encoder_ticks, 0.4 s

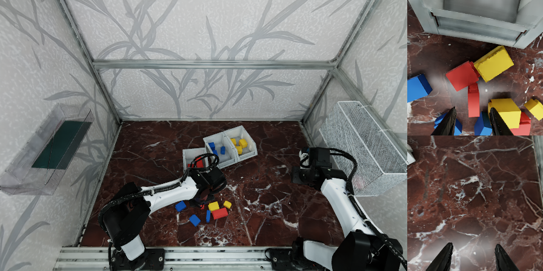R joints -10 70 50 -41 -1 0, 294 -355 136, 47 -8 -88, -17 -99 0, 51. L joints -52 97 64 -48 -9 -69, 219 67 66, 20 0 -98, 29 -96 6, 39. Camera -106 58 904, 63 0 -78, 0 -100 0
1930,2844,2619,1585,2042,2049,51,1455,3156,2779,1498,1941,1268,39

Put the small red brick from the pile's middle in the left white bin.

1930,2844,2619,1585,2042,2049,50,1448,3175,2782,1499,1940,1261,34
